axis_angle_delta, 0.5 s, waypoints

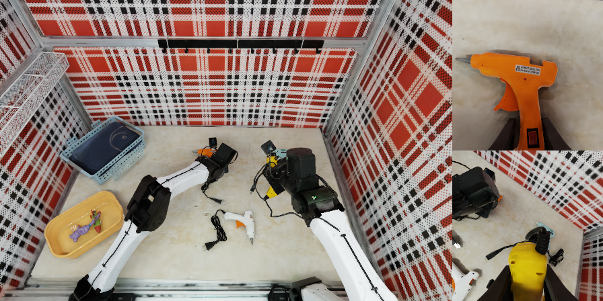R 338 -228 266, 81 16 -57, 43 -82 37, 31. L 532 -27 20, 70 8 -71, 12 -99 1, 26. Camera -116 -71 894, 64 -1 -77, 0 -100 1

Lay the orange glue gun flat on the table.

right rotation: 0.42 -0.91 -0.02 0.1; gripper: 0.0
left position: 0.0 0.0 0.0; rotation: 0.86 -0.18 0.48 0.2; gripper: 6.2
